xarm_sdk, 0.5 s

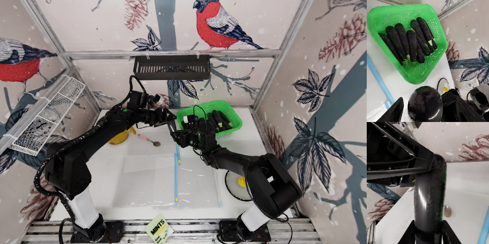R 377 -14 199, 54 82 -20, 62 -54 -57, 31. L 431 9 240, 30 -79 -53, -28 -61 74, 68. Camera -52 -58 795, 64 0 -77, -1 -100 -1
right.set_servo_cartesian([376.7, -14.0, 199.3, -109.1, -52.9, -17.8])
right.set_gripper_position(282)
left.set_servo_cartesian([431.4, 8.6, 239.9, 125.6, -23.8, 4.6])
left.set_gripper_position(627)

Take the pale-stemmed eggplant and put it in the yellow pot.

right.set_gripper_position(256)
left.set_servo_cartesian([431.4, 2.7, 228.4, 126.3, -22.7, 5.0])
left.set_gripper_position(582)
